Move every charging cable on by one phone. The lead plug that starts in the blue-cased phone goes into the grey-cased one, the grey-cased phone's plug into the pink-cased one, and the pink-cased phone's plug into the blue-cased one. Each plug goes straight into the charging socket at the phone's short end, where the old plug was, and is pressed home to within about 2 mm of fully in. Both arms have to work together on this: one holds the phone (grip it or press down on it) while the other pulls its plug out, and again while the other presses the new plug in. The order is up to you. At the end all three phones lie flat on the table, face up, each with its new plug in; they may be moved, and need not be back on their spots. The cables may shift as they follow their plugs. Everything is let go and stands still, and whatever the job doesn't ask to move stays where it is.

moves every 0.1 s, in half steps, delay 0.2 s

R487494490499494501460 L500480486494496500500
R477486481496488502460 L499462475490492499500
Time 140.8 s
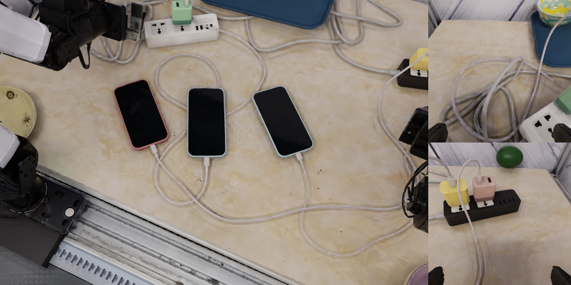C563 R605654337545541579588494453095 L455653405532545583593499464094

R460480473496482502460 L503438459486486500500
R450476472494478500467 L506422456484482499500
R447488472492478503477 L503434453479478499500
R439502475489476503493 L513464446473476502500
R433510478486474503500 L524488440468474505500
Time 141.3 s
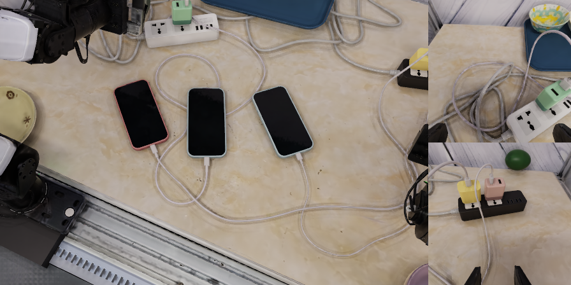C563 R599649333538542582592494461023 L459640398531547583594496467094

R429516482486474503500 L532498440468474505500
R430514483486474503500 L534498444470470505500
R430514486487476505500 L534498450473466505500
R432514485489476503500 L536506454475466506500
R432514485489476503500 L536512457475466506500
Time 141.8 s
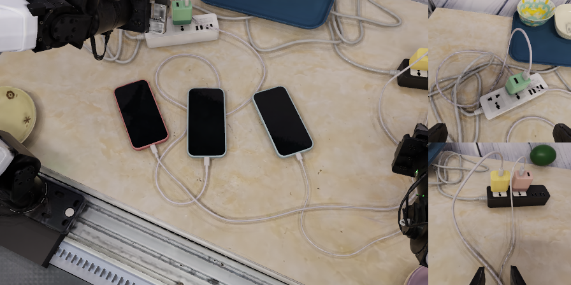C563 R587649330525547585597494475023 L472635387525560576596492475094

R432516485489476503500 L537512458476464505500
R436514486489476503500 L537508461479466505500
R433514486490476502500 L541508459480466506500
R433514486490478502500 L541510459480466506500
R433514486490478502500 L540510461480468506500
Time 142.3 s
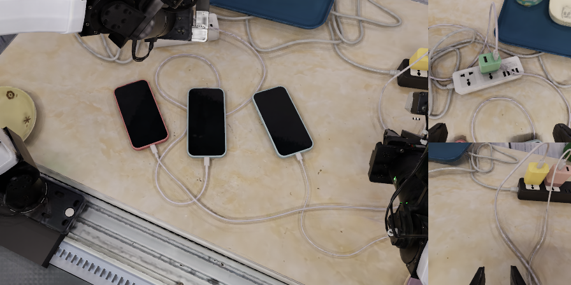C563 R574651328511552585599495490023 L486637378515571568599491488094

R437514487490478502500 L540514461482468508500
R440514487490480502500 L540516461480470509500
R440512487492480503500 L540516461482470510500
R439510489492480503500 L540522461482472510500
R439508489493480504500 L540526461479472510500
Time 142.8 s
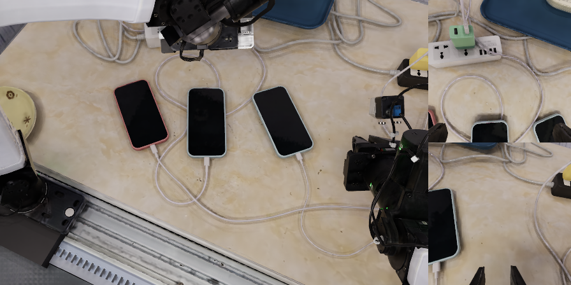C563 R562653327498557582600495505023 L501638371508579561599490500094

R440506490493480504500 L539528462479474510500
R440508493493480504500 L539538462476474510500
R439510494493480504500 L537546461475474512500
R440510496494480506500 L536550462475476512500
R459510500496484504500 L529554467476478513500
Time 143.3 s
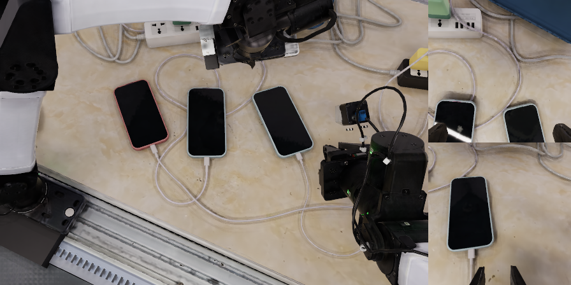C563 R549657324485562577598497522023 L518643365501585552598489515094

R477506503499490504500 L518552470478480512500
R487504507502492504500 L509548476479482513500
R489500509504492504500 L502542477482484513500
R492498509506494503500 L498536479485488513500
R493498507506494503500 L488528480489490514500
